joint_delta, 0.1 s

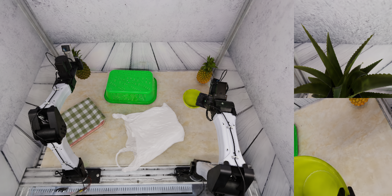R joints -9 70 68 -48 -3 12, 330 -348 231, 64 -5 -77, -28 -94 -17, 6. L joints 6 111 90 12 0 -1, 602 368 297, 98 10 -15, 10 -99 0, 12. Camera -109 -49 923, 55 0 -83, -1 -100 0

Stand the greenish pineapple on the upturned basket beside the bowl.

R574560549500557555494 L476438469469504500488
